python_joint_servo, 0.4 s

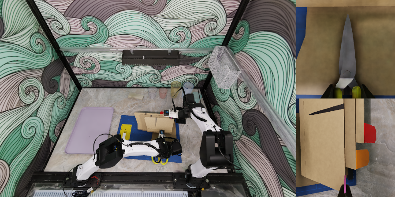R joints 2 91 65 -44 -23 -84, 347 -228 126, 32 40 -86, 95 -6 32, 1. L joints -76 134 104 -52 -26 -71, 182 -140 23, 46 -1 -89, -6 -100 -2, 34. Camera -127 -68 887, 65 1 -76, 1 -100 0
right.servo_j([0.037, 1.585, 1.131, -0.766, -0.402, -1.470])
right.gripper.move(0.001)
left.servo_j([-1.321, 2.339, 1.807, -0.910, -0.456, -1.245])
left.gripper.move(0.034)

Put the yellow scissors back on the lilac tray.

right.gripper.move(0.000)
left.servo_j([-1.310, 2.187, 1.718, -0.965, -0.454, -1.234])
left.gripper.move(0.020)
